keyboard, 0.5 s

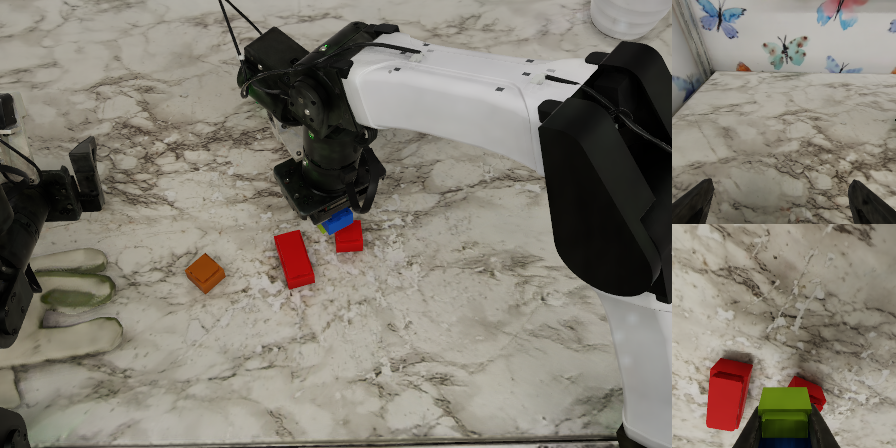R -9 640 409, -5 99 10, 85 -1 52, 31. L -322 594 456, -4 28 96, 100 0 4, 91. Camera 697, 0 86 52, 100 0 0

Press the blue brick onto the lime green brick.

R> a16 f3 s42 e7 x11
